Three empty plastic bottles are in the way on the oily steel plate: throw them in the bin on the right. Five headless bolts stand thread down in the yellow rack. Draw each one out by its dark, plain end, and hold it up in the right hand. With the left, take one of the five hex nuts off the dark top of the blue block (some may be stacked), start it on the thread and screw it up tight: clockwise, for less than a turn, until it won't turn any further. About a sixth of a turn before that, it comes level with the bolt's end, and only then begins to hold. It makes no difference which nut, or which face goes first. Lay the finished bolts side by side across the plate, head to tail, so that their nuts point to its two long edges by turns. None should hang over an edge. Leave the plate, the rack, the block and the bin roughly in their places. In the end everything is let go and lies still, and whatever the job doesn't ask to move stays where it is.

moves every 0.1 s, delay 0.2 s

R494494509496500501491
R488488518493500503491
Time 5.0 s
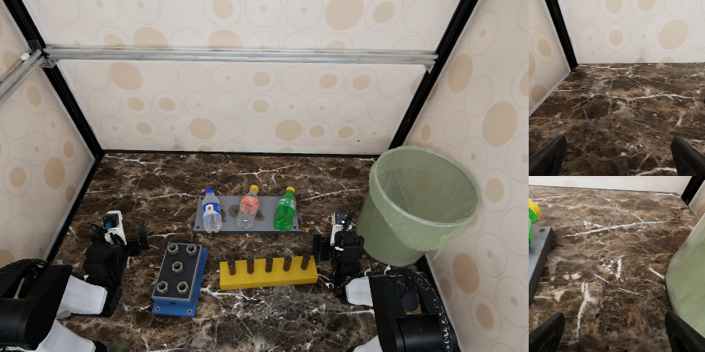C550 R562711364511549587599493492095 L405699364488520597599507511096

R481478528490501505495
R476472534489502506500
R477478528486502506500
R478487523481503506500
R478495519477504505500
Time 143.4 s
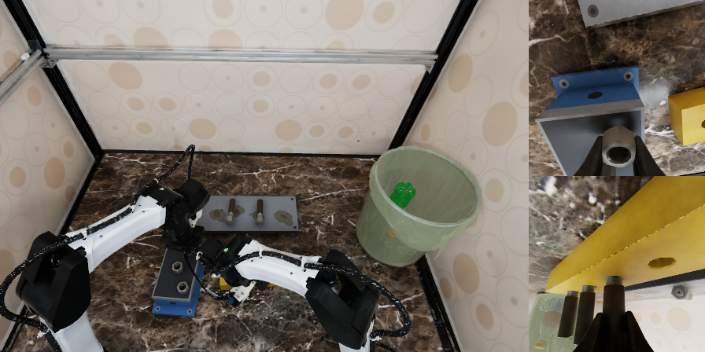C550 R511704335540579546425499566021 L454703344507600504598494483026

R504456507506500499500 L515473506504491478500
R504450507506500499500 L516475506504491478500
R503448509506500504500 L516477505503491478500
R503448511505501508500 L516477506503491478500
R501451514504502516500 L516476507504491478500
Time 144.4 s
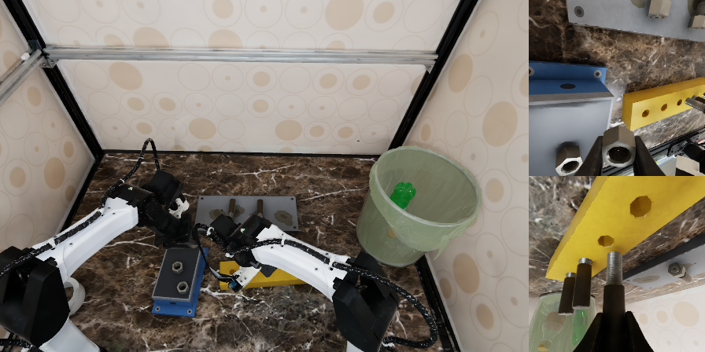C550 R513693339530585542430489571021 L458695345544589506589455511026

R480471513500497535500 L516471509505491477500
R479470514502496536500 L516471510506491477500
R476466516504494537500 L516470509506492477500
R472463518507492538500 L516469510506492477500
R469460520509490540500 L516467511507492476500
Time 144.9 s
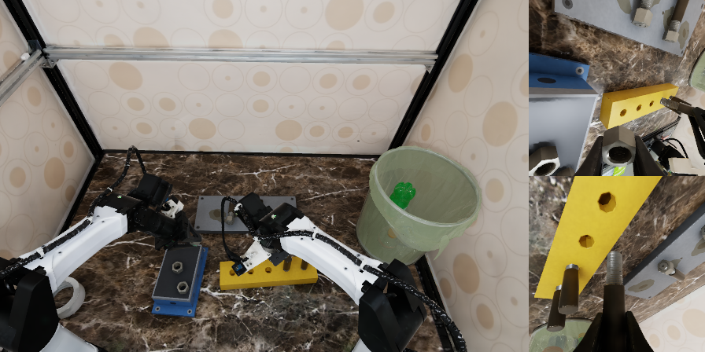C550 R514692343508593536438476575021 L460692345559580510577441524026

R467457521511489541500 L516467511507492476500
R465453523514488541500 L515466510507492476500
R463449524517487542500 L515464511508492477500
R461445525519485542500 L515463511508492477500
R461440526521484543500 L514462511509492477500
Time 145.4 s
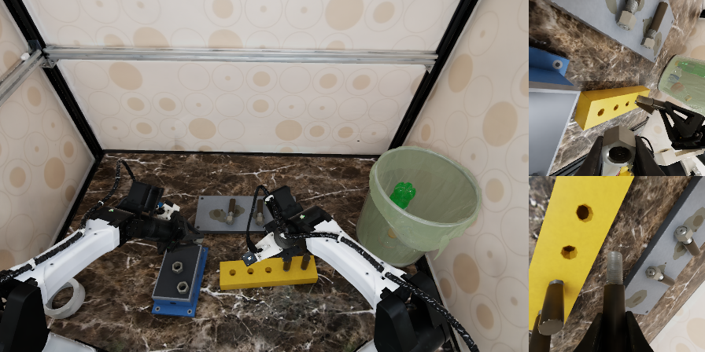C550 R514694346480592534448460576021 L462690346572567517559428536026

R462438523520486536500 L512465511509495481500
R464437519520488529500 L510467510510498486500
R466437515519489524500 L508469510510500490500
R467437516521487528500 L508469508510498488500
R469436519522485533500 L509469506509496484500
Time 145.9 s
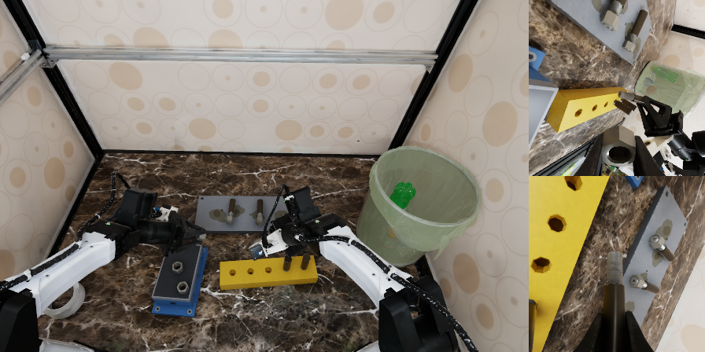C550 R512694351456582537457445571021 L465687347580554526540420544026

R468434522525482538500 L510467505509494481500
R470431521525484533500 L510465507510496484500
R469430517524486528500 L510464508512499488500
R469431513522487523500 L509465507512502491500
R469433513523484526500 L509466505512500488500
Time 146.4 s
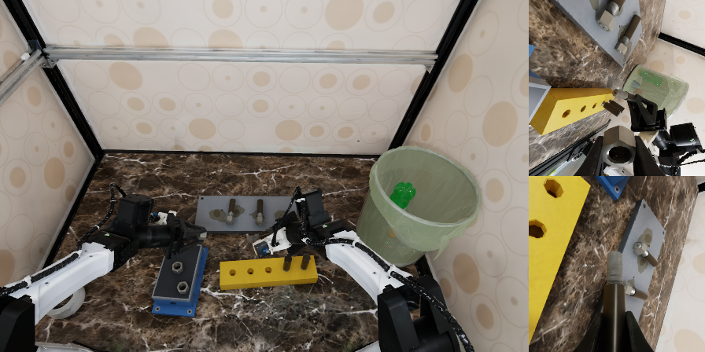C550 R511694354441571540465434566021 L465686348583546532527417549026

R471434516526481530500 L510466504510497484500
R470433518529478534500 L511464503510495481500
R472432521532476534500 L512459506511493479500
R473432515531479529500 L511458506513496483500
R474429508528481524500 L509459507514498488500
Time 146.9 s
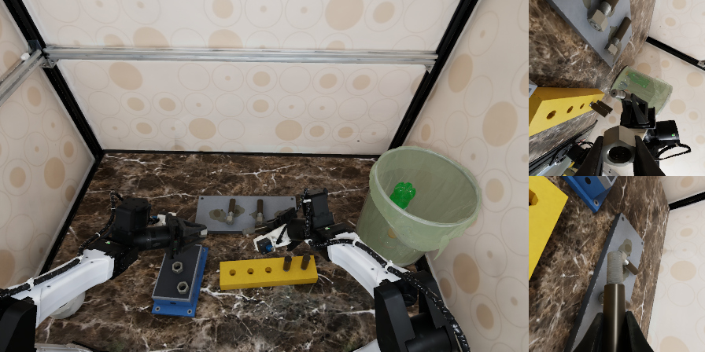C550 R508692358429557541473424558021 L466685349585538538514416553026

R476429503526484519500 L506461507514499492500
R477430505528481522500 L507463506513497490500
R477432508532478524500 L510463506512494486500
R477433510536475526500 L512462506512492482500
R478433507537474525500 L515460508512492482500
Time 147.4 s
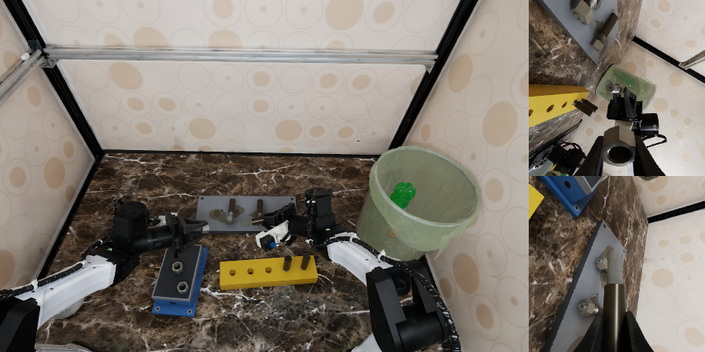C550 R505689362419543541479415548021 L468682350586529543502415553026

R478431503538474524500 L514459511512492482500
R481429496534477521500 L510462511512494486500
R484429493530481517500 L506466507512496490500
R487430493528482516500 L505467505512497492500
R486434492527483514500 L508469505512498493500
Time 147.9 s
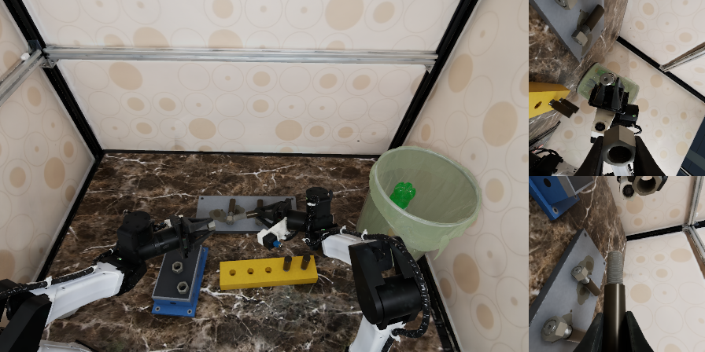C550 R501689367410525535487406532021 L472680351585518550486417553026

R485438491525483514500 L511472505511499493500
R484441491524484513500 L512473506511499493500
R484441491524484512500 L512471506511499493500
R484441491524484512500 L511468506512499493500
R485441491524485511500 L509465506513500494500
